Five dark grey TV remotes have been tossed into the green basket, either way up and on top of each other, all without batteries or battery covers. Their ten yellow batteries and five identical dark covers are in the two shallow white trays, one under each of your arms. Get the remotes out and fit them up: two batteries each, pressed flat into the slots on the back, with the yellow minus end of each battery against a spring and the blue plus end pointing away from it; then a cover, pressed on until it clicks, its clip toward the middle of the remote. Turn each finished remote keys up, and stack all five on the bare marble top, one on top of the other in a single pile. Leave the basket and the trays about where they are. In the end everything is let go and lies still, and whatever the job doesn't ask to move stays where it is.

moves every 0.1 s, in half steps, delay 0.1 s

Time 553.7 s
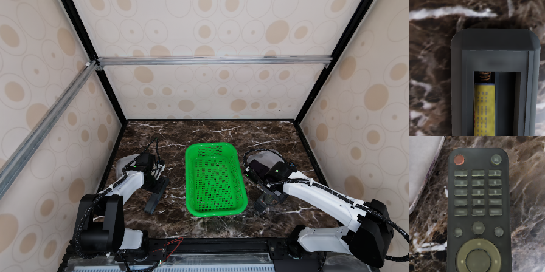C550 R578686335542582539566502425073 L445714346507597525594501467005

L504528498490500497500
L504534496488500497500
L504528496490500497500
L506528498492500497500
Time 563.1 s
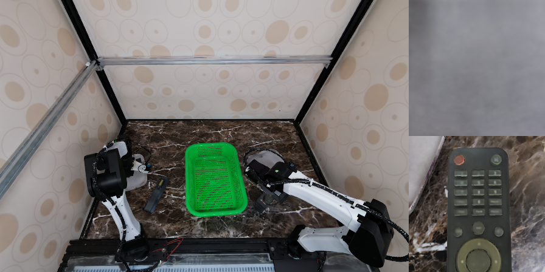C550 R578686335542582539566502425073 L402720365477597497513500401009

L502500498498498500492
L500500498498498500492
L500500498498498500492
hold
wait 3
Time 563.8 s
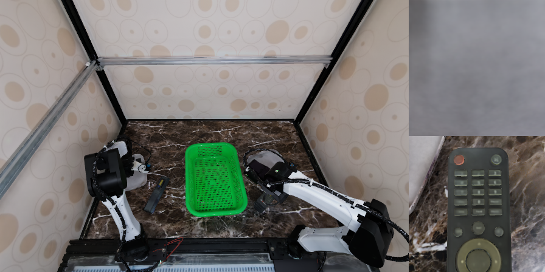C550 R578686335542582539566502425073 L402720364477597497514500401009

hold
L500488500
L500476500
L500470502
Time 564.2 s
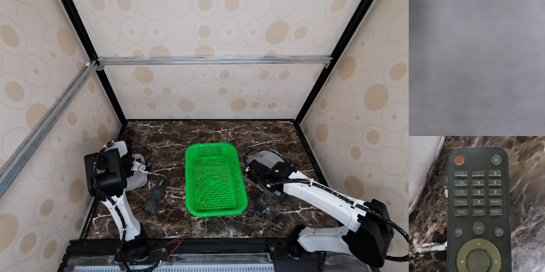C550 R578686335542582539566502425073 L402720363477597495514498401009

L498468506
L497456508506500500492
L499444508508500501492
L509434509512494501492
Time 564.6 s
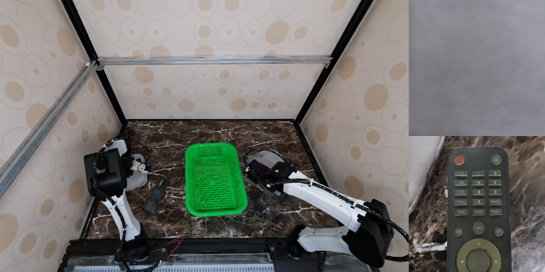C550 R578686335542582539566502425073 L402717363478597492514495401009

L518426507516488501492
L536430505524476498492
L552436506528468496492
L568450503531460492492
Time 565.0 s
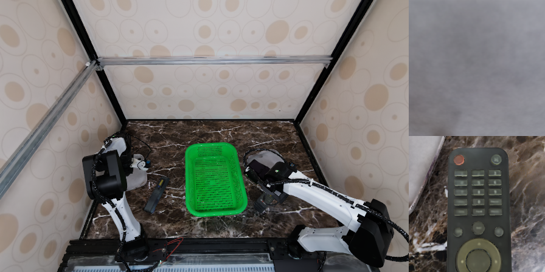C550 R578686335542582539566502425073 L405710363478597496523501403009

L577466494531454488492
L581474492529450484492
L579474496531448482492
L578470506533446482492
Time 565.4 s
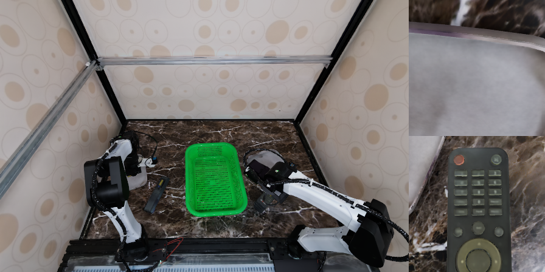C550 R578686335542582539566502425073 L417708360483598500543507410009

L578470508534444480492
L578470508534444480492
L578472508532444478492
L578472506530444476492
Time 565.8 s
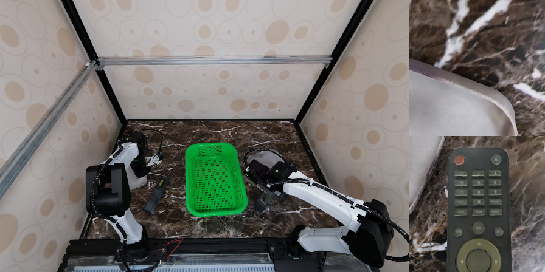C550 R578686335542582539566502425073 L429706358488599505565512425009

L578472508528444474492
L580472508526444474492
L578472508524448474492
L557476510522460478492
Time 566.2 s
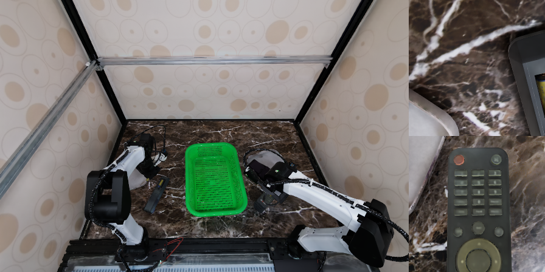C550 R578686335542582539566502425073 L440704356495599510582509444009

L549482512520464479492
L543486511519468481492
L543488513519472483492
L539492513519478483492
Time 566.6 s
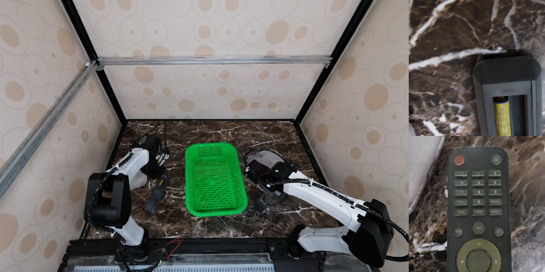C550 R578686335542582539566502425073 L446705355500599511591505458009

L529492518519482487492
L523494518517486489492
L521492520517490489492
L519496519517494491492
